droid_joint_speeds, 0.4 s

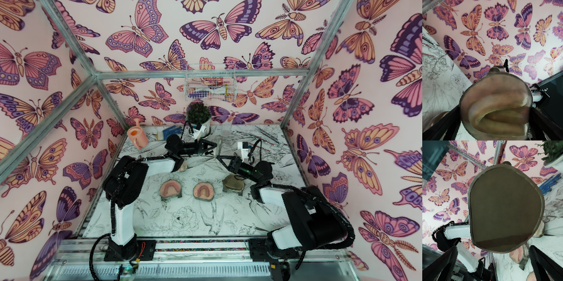R joints 16 88 26 74 -48 69, 315 -88 229, 44 89 13, 49 -12 -87, 95. L joints -28 120 71 65 63 -75, 372 -67 241, -4 -99 13, -48 13 87, 88. Camera -49 -48 798, 64 0 -77, -1 -100 -1

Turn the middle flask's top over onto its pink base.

[-0.06, 0.10, 0.17, -0.06, -0.06, 0.01, 0.00, 0.00, 0.00, 0.00, 0.00, 0.00, 0.00, 0.38]
